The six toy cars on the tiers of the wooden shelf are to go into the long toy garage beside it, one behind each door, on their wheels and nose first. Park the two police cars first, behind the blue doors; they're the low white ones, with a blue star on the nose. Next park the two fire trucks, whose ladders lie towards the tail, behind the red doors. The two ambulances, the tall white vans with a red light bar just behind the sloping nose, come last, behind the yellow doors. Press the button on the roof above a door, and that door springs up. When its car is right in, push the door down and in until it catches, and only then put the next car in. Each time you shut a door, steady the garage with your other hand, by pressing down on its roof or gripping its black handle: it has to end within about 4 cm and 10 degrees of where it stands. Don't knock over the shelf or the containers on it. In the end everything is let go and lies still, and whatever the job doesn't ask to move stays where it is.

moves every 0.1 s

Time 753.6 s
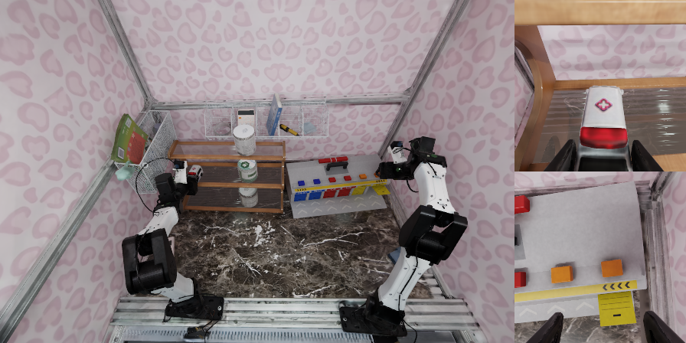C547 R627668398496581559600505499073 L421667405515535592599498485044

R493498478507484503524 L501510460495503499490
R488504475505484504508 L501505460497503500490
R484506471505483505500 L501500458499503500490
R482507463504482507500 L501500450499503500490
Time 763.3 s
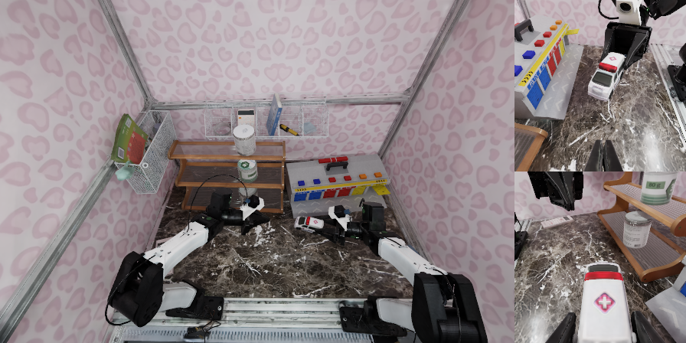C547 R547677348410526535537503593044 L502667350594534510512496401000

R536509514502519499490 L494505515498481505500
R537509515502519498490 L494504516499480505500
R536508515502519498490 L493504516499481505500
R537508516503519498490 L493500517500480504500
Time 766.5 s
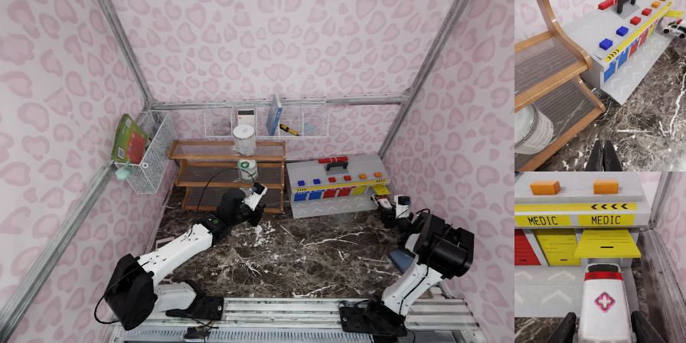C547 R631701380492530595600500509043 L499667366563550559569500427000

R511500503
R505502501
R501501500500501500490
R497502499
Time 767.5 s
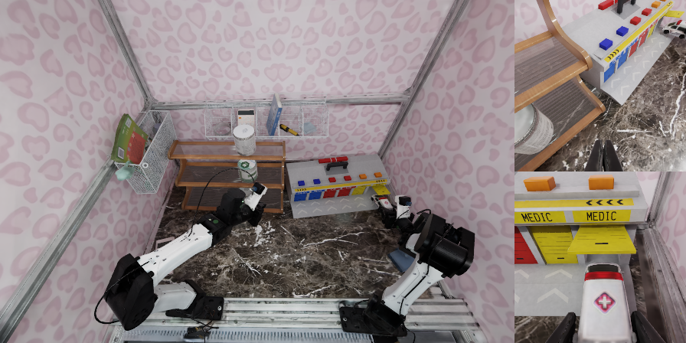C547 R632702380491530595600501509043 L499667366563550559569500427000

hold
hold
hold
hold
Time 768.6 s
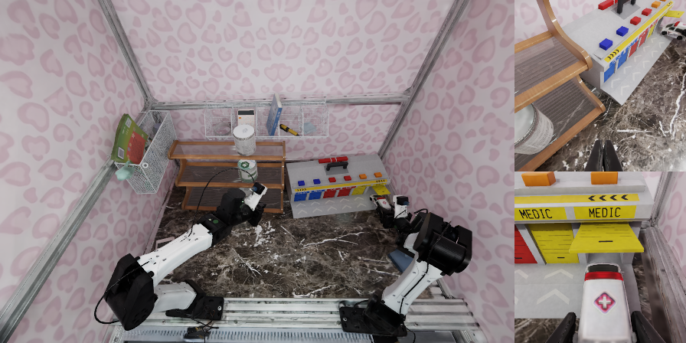C547 R630704382491531595600501509043 L499667366563550559569500427000

R502497513502499498490
R506493507502500498490
R507492505502500498490
R507494517501502499490
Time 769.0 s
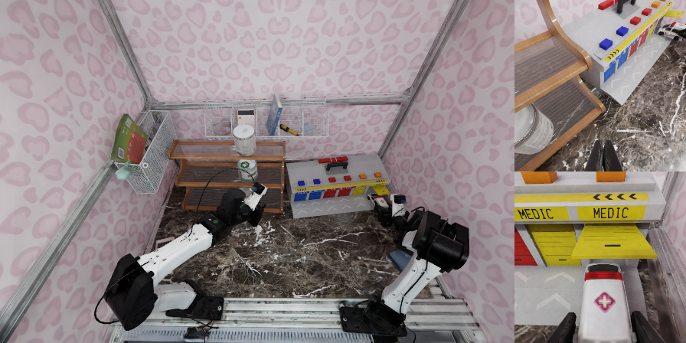C547 R630704384490530595600501510043 L499667366563550559569500427000

R506498528499502501490
R503502536
R498506538498501502490
R497509532497501502490
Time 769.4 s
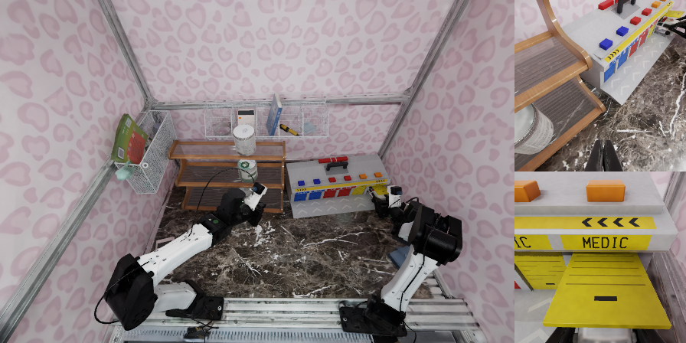C547 R630704395490530595599500510043 L499667366563550559569500427000

R498509527497501502490
R500507517498501501518
R501505510498501501518
R502502499499501501517
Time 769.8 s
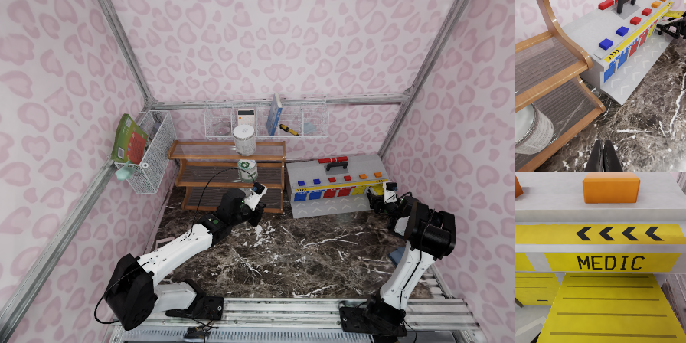C547 R629705400490530595599500510060 L499667366563550559569500427000

R502500493
R501499487500500500500 L510494509501496499500
R499498481501499499500 L521489519502492498500
R500493481503499498500 L528485525502490497500
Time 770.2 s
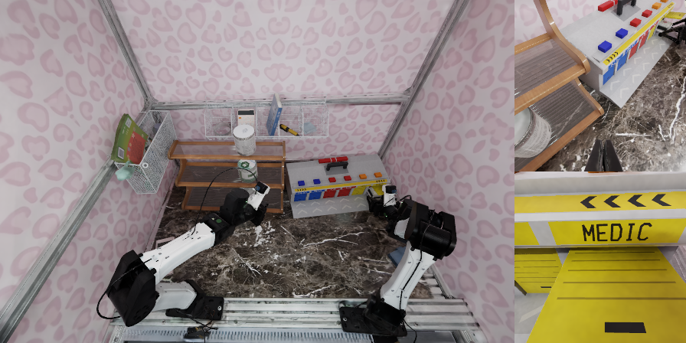C547 R629709397490533594600503509060 L503667367562550561570500429000

R502486482505499497500 L534486529501489498500
R502479485507498495500 L535490528500489499500
R503477486507498495500 L537494526498489500500
R502484489506498497460 L537499526497490501500
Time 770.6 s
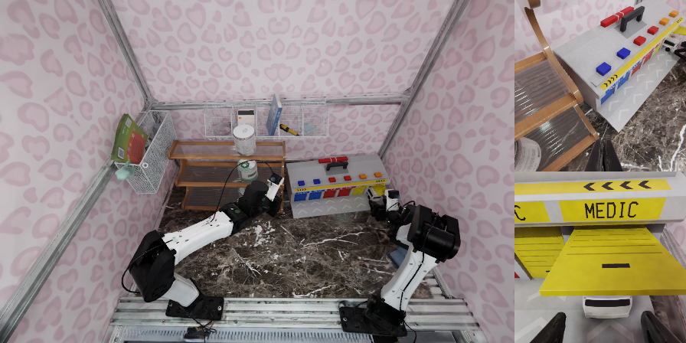C547 R629708392491531595600502509060 L514664373558549565575500433000

R501492492505499499460 L536503527497490502500
R499499494503499500469 L533506526496490503500
R499502497503499501490 L531509528496490504500
R500506499502499501495 L529510530496490504500
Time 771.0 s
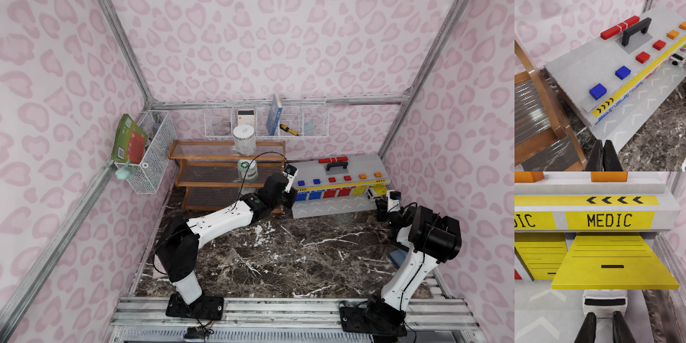C547 R630706391492527596600499508012 L527663381553550569579499439000

R500509500 L528511532496490504500
R501506506501500501500 L523514535495490504500
R503501513 L518515538495490505500
R504497518502501499500 L513516537495490505500
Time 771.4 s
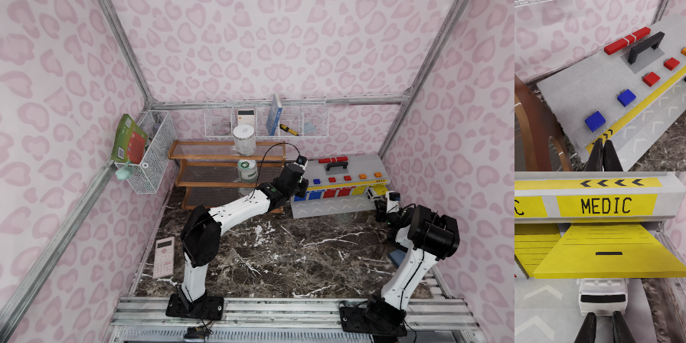C547 R630709393492526596600500508012 L538663393547551572584499446000

R503500522501501500500 L512518538495490505500
R499505522498501502500 L512520539495490505500
R499508516497501502500 L506520531495492505500
R500508517496501502500 L503523530495492506500
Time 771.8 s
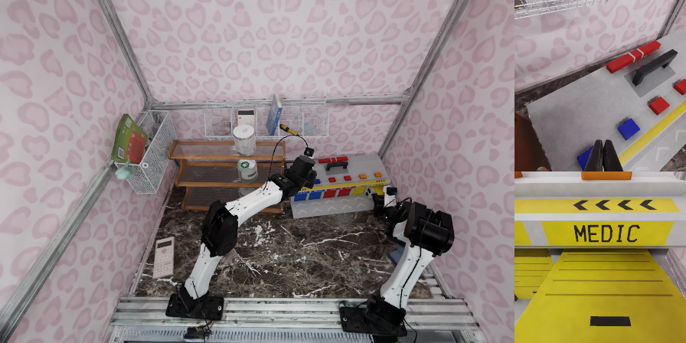C547 R630708399492524597600499509012 L546664403542552574587499451000

R500508520496501502500 L502523530495492506500
R499508525497501502500 L506521532496493505500
R497508525497501502500 L505526529496493505500
R496511517496500502500 L500528517495496506500
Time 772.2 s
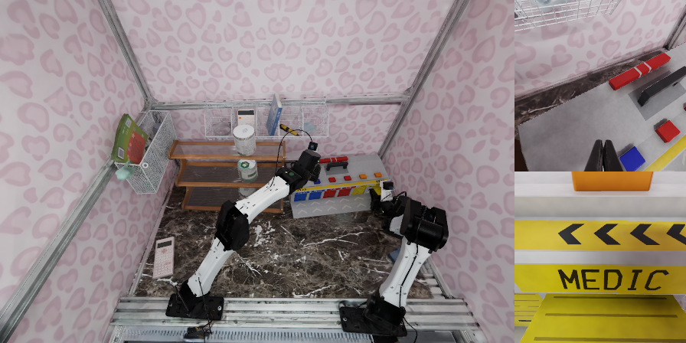C547 R629708407491524597600499509012 L551664411539551576589499455000

R497512509496500502500 L497524507495498506500
R499510488494499501500 L494520503496499505500
R500508470493498501500 L495515504497499503500
R499506469494498500500 L495513504498498503500
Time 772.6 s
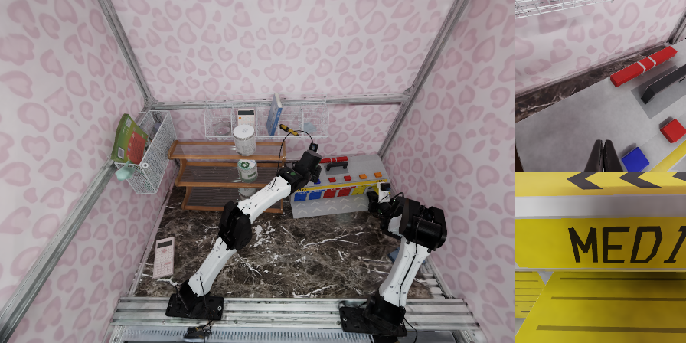C547 R627711404490529595599501510012 L551667411538553576589500455000

R501494464496498499500 L495513504498498503500
R500492461496497499500 L495513504498498503500
R498491468496497499500 L495513504498499503500
R500487467497497499500 L496513504498499503500
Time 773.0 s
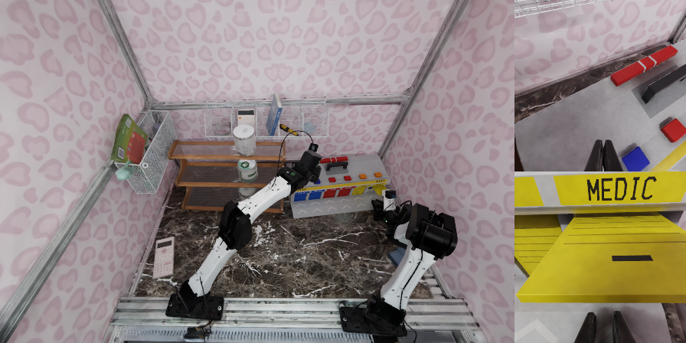C547 R628711393490533594600502509012 L551667411538554576589500455000

R500487468498497499500 L496512504498499502500
R499488465498497500500 L497510504
R500489475 L498506503
R499489481499498499500
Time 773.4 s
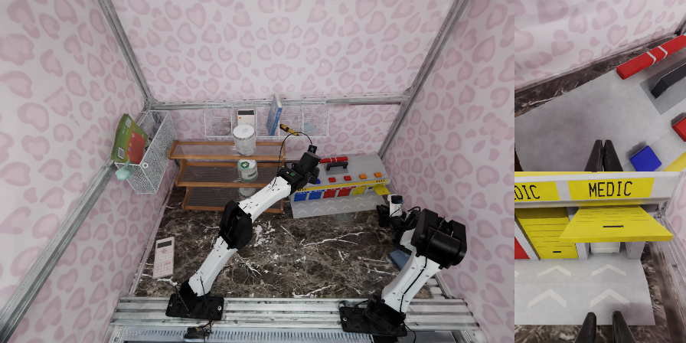C547 R630709384491534593600502509012 L550671412536556575590502456000

R498489483 L501496500
R499490481 L501495500
R501489483 L501495500
R500491486500499499500 L501496500
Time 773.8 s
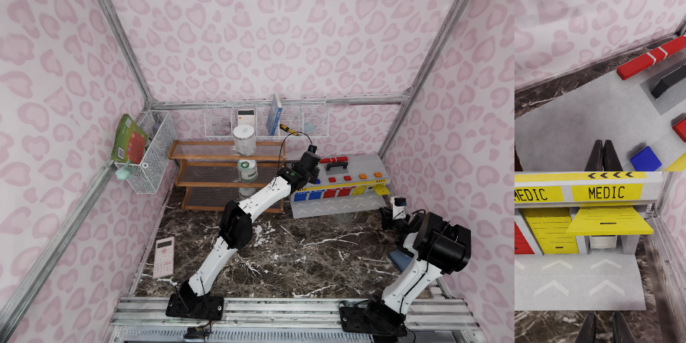C547 R631707380492535593600501508012 L550670412536556575590501456000

R498492492 L501497500
R499492498501499499500
R501491502502499498500
R502490504502499498500
R502490504502499498500
R503490504502499498500
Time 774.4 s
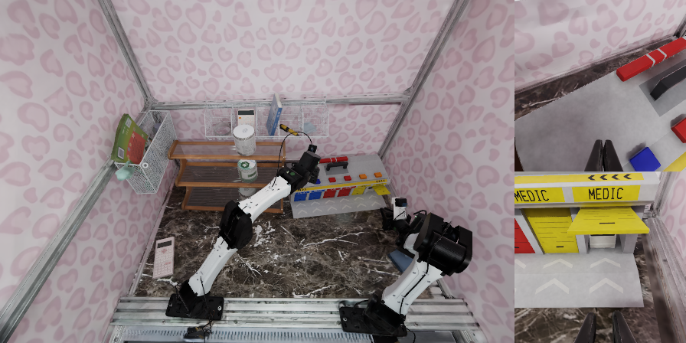C547 R631706380492535593600501508012 L550670413536556575590501456000

R503491503502500498500
R502491502
R502492502
R502492502
R502492502
R502493501
R502493501
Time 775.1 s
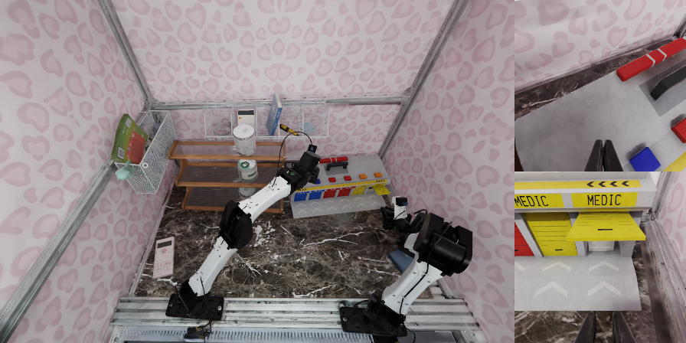C547 R631705380492534594600500508012 L550670413536556575590501456000

R501495501
R500498500
hold
R500502499
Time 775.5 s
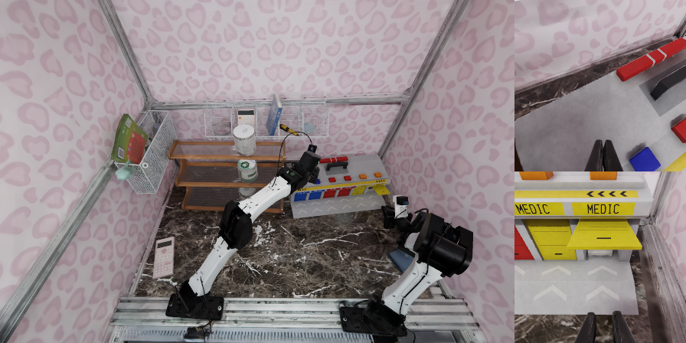C547 R632704380493533594600499508012 L550670413536556575590501456000

R500502499
R499502499
hold
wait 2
R501487500496500501532 L500506503
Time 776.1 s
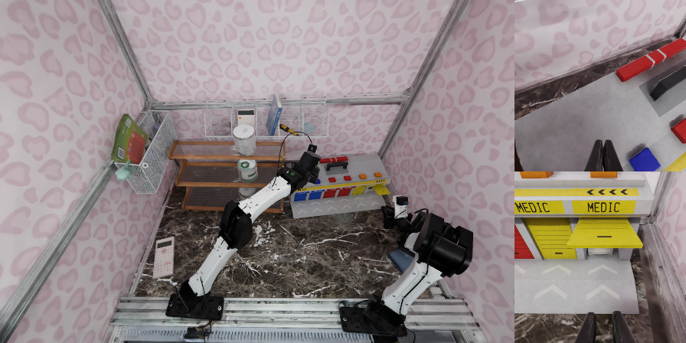C547 R631704380493534594600499508019 L550670413536555575590501456000

R502474499492501502532 L500513506502501498500
R504459502493502501517 L500522506501501500500
R504456503495502500500 L497528505499501501500
R501466502494502502500 L498514505500501500500
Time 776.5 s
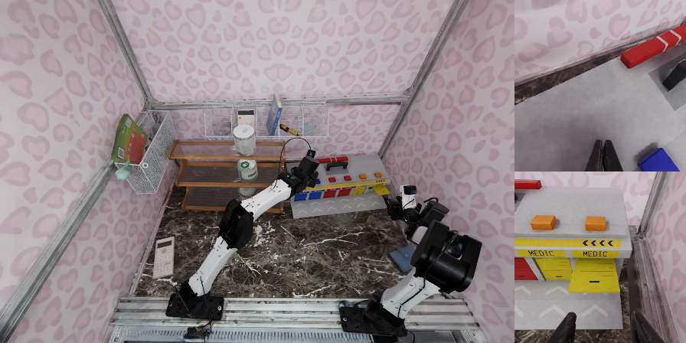C547 R634687382495534594600496507043 L550678414535557574590501456000

R498488499493501504500 L499507504
R497495512495499505500 L497517501498501503500
R496496526497498506500 L495529498496501506500
R496491538500497506500 L493538497494501508500
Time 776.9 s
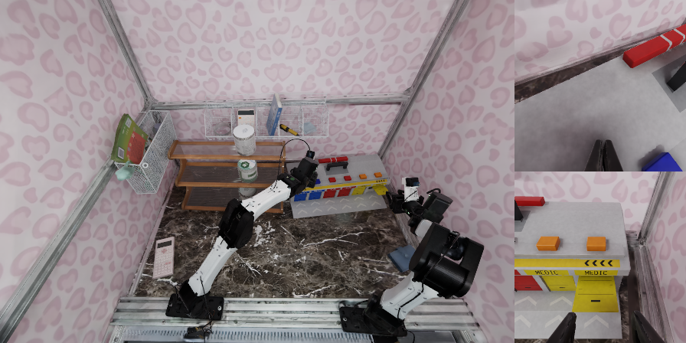C547 R633680387493536593600497508043 L549680414535557574590501456000

R496510537502494507500 L492542496492501509500
R496531530503493508500 L491541496492501509500
R498549515501494508500 L491540495492501509500
R498551506500495508500 L491540495492501509500
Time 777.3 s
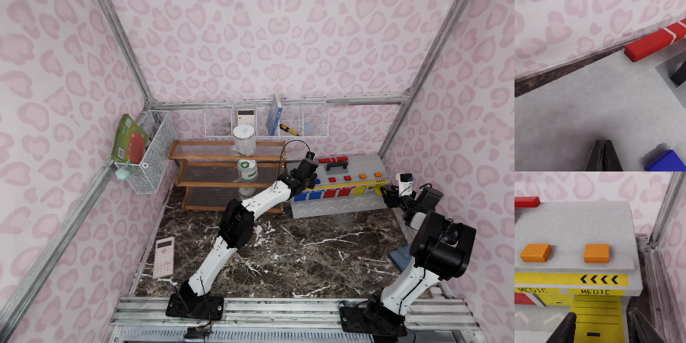C547 R633687394488535593599502512043 L549681414535557574590501456000

R499545499501497506500 L491541495492501509500
R497534497502497505500 L491541495492501509500
R498536506502497505500 L491541495492501509500
R498536516502496505500 L490542495492501510500
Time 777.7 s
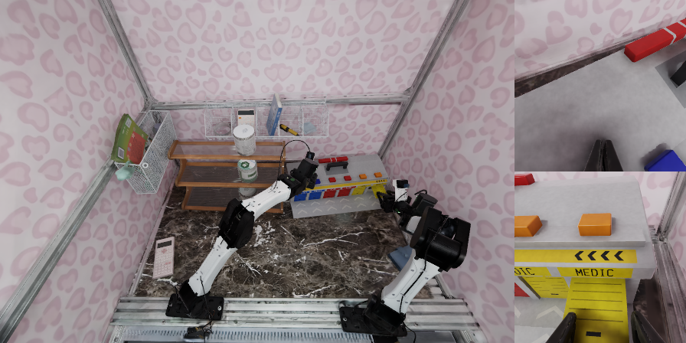C547 R633698395484533593599506515043 L549681414535557574590501456000

R500541524501498505500 L490543495492501510500
R502541527499500504500 L490543495491501510500
R498539515497506503500 L490543494491501510500
R496540501493511503500 L489544494491501510500
